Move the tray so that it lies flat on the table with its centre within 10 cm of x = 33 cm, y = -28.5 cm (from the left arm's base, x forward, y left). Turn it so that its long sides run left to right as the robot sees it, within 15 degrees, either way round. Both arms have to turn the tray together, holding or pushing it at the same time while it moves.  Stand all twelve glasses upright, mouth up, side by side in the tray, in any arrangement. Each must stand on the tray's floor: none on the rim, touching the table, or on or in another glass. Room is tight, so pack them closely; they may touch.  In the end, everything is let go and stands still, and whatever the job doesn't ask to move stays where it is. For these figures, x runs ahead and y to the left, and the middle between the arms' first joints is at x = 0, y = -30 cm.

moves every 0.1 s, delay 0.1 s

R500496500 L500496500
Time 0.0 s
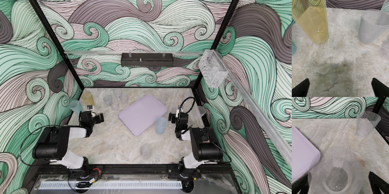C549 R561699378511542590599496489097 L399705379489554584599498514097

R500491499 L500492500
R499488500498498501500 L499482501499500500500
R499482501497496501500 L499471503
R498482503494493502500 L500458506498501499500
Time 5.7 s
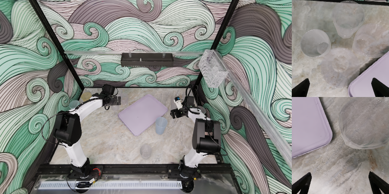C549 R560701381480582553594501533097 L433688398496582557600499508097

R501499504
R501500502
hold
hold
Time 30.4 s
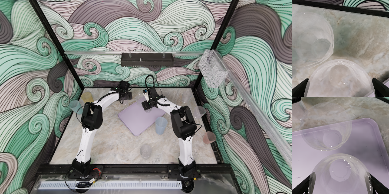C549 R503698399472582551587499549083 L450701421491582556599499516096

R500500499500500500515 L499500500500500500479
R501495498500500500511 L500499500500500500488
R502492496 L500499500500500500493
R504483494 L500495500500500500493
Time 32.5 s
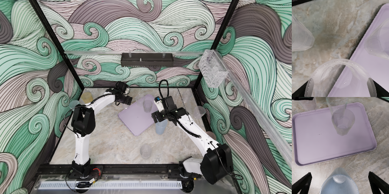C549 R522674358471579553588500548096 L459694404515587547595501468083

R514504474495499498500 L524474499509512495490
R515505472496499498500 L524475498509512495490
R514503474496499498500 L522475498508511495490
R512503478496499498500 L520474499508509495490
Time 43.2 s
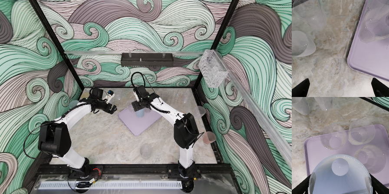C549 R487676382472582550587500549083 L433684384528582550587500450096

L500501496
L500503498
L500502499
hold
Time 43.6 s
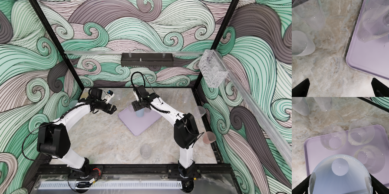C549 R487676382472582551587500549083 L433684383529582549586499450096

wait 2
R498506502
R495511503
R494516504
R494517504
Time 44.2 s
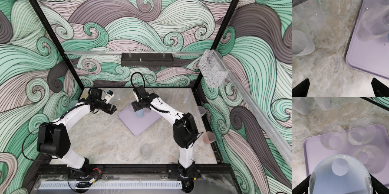C549 R486679382472582550587500549083 L433684383529582549586499450096

R496516504
R498516503
R499517502
R500514501
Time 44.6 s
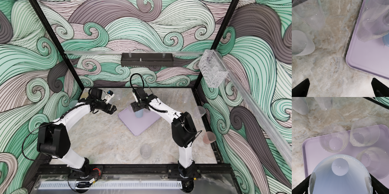C549 R485681383472582550587500549083 L433684383529582549586499450096

R500514501
R500515500
R501517500
R501515499
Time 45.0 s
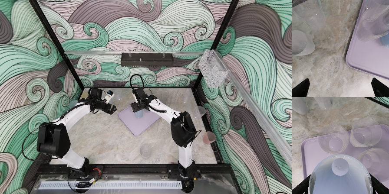C549 R485683384471581551587500549083 L433684383529582549586499450096

R501512499
R501508500
R501508500
R501508499
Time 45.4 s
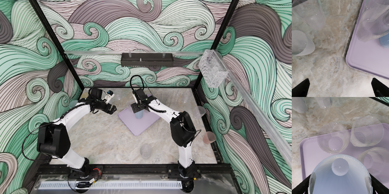C549 R485684384472581551587500549083 L433684383529582549586499450096

R501508499
R501507499
R501504500
hold
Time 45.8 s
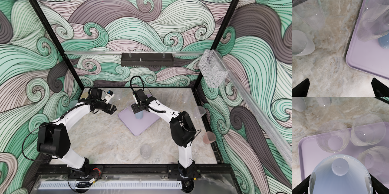C549 R485686384472582550587500549083 L433684383529582549586499450096

hold
hold
hold
R501500499499501500515 L503502498500500500460
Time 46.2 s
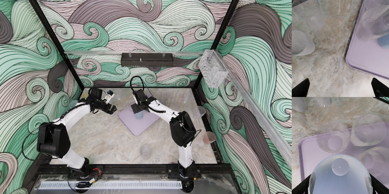C549 R485686384472581551587500549083 L433684383529582549586499450096

R501500499499501500515 L506503495500500500460
R501497498499500500511 L510505491499496500462
R502494497 L513508487499492501483
R503486495 L515508484498488501491
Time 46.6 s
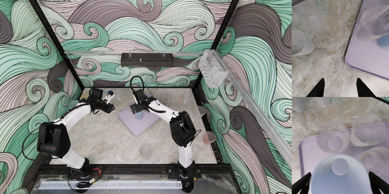C549 R485686384472581551587500549096 L435686382528583548587499451041

R505478493 L512504484499484501500
R510467494 L510499486500478501500
R515457497 L509499486500475501500
R525457504 L508500487499473501500
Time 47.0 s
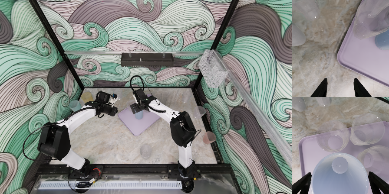C549 R485683383472582550587500549096 L442689377520585548593499464041

R535461511500498500500 L504503486498472501500
R534470510500497499500 L499503488497476501500
R534481512499494499500 L498505488497477501500
R530488512498492499500 L500506489496477502500
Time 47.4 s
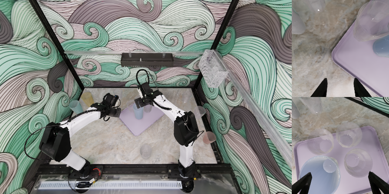C549 R496676390475582552589499546096 L445690373510586550599498485041

R525490511498491500500 L501505490496479502500
R527495516498491500500 L503505490496478502500
R527505518497490500500 L501505488496477502500
R523511515495490499500 L500505488496479503500
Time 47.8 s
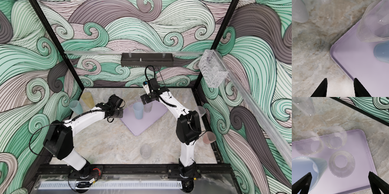C549 R506674397472581552587498549096 L449691371501588548600497503041

R523514516495490499500 L500507487496479503500
R522512517496490499500 L499507486495477503500
R519509514497490500500 L499506487496479503500
R521512516497490500500 L499507486496479503500
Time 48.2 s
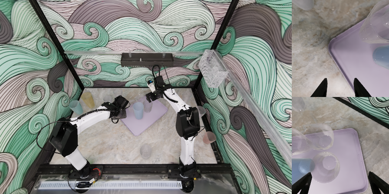C549 R515679405472583549585497553096 L452693369494590544598496521041

R522515516496490500500 L499507484495478503500
R518514515496490501500 L498507485495480503500
R519519514496490501500 L500507483495479503500
R516521511496490501500 L499508482495479504500
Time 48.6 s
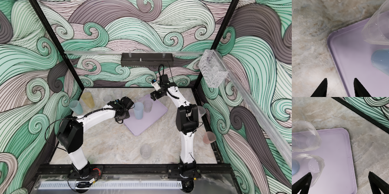C549 R523685413471583547582497557096 L456695366488591539592495539041

R513521510496491501500 L499508482495480504500
R510520508497492501500 L497508483496483504500
R507516505497493502500 L495506483496485505500
R504512503498493502500 L494505485496487505500
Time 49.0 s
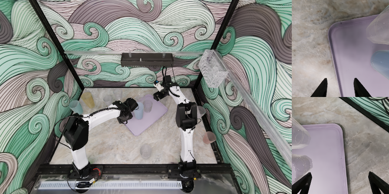C549 R528693417470585543580497560096 L459697363484593534584495553041

R502508504499494503500 L495504487497489505500
R502505504499494503500 L493504487497491506500
R500502503499495503500 L492503488497494506500
R500501503499496503500 L492503489497495506500
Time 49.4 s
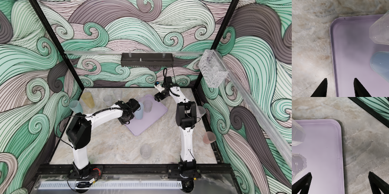C549 R530696419469585542578497562096 L461698362483593532579494561041

R500502501499496503500 L492503489497495506500
R501504501499496503500 L493504489497495506500
R502505502499496503500 L494504488496496506500
R501504502499496503500 L493504488496497506500
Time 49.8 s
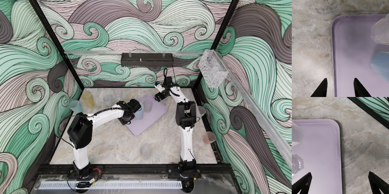C549 R530698420469585542578497563096 L462698362482593531576493564041

R500502500499497503500 L492502489497498506500
R498498500499497503500 L491502490497498506500
R498497499499497503500 L491502490497499506500
R498497499499497503500 L491502491497500507500
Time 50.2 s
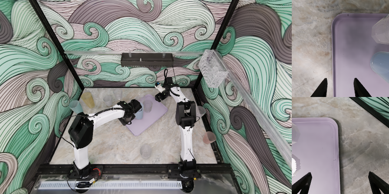C549 R531699420469585542578497563096 L462698361481593531575493566041

R498498498499497503500 L491502491497500507500
R498499497498497503500 L491501492497500506500
R499501496498498502500 L492500495498500504500
R499501496 L495499498
